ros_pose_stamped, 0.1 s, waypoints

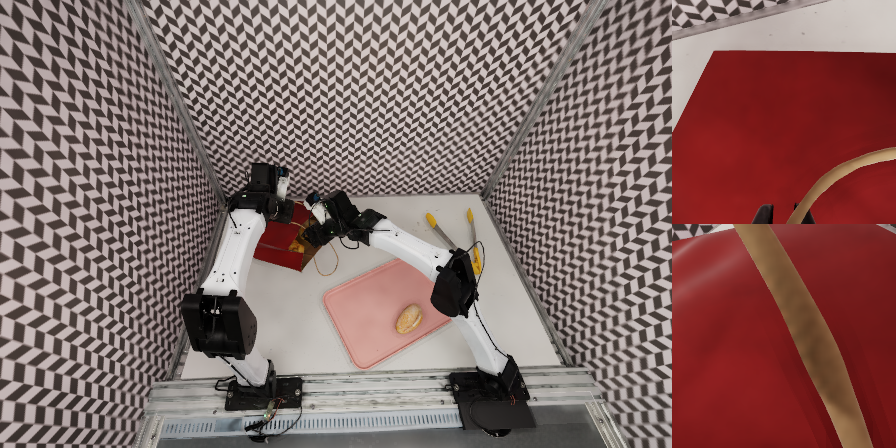R 427 172 179, 44 61 -66, 73 -67 -13, 77. L 438 259 263, 63 -9 -77, -23 -97 -8, 8. Camera -112 116 881, 62 -2 -78, -3 -100 0
right_pose: {position: {x: 0.4269, y: 0.1719, z: 0.1790}, orientation: {x: -0.843, y: -0.343, z: -0.349, w: 0.221}}
right_gripper: {position: 0.0767}
left_pose: {position: {x: 0.4384, y: 0.2590, z: 0.2628}, orientation: {x: 0.934, y: -0.121, z: 0.336, w: 0.003}}
left_gripper: {position: 0.0079}

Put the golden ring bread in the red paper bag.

right_pose: {position: {x: 0.4274, y: 0.1712, z: 0.1843}, orientation: {x: -0.841, y: -0.343, z: -0.353, w: 0.222}}
right_gripper: {position: 0.0936}
left_pose: {position: {x: 0.4383, y: 0.2597, z: 0.2627}, orientation: {x: 0.935, y: -0.119, z: 0.335, w: 0.003}}
left_gripper: {position: 0.0074}
